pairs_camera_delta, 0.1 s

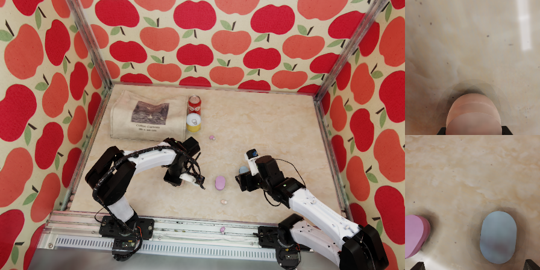R 178 164 966, -37 -3 93, 91 -24 35, 79. L -109 188 995, -7 57 82, -31 77 -56, 41. Camera 974, 2 -54 -84

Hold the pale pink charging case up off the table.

R: position x=-43 y=-12 z=-62 rotation rx=+9.0 ry=-21.6 rz=-11.0 grip=+1 | L: position x=+23 y=-24 z=-46 rotation rx=+1.4 ry=-8.3 rz=-20.8 grip=-7
